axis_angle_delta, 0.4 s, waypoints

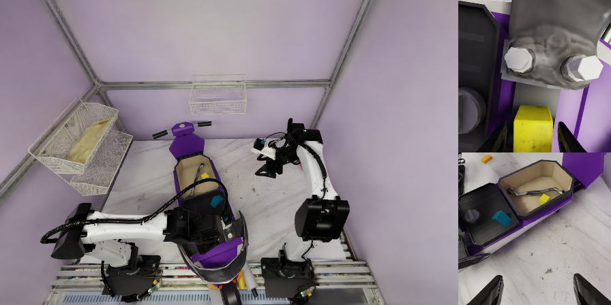R 308 -193 267, 13 71 -69, 98 -19 -1, 71. L 77 -11 114, 19 -29 -94, -87 -49 -3, 46. Camera -142 -89 869, 65 2 -76, 2 -100 -1

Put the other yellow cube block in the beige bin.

right position: 0.0 0.0 0.0; gripper: 7.0
left position: 0.0 -0.6 0.2; rotation: -0.73 0.26 -0.63 1.8; gripper: 4.7
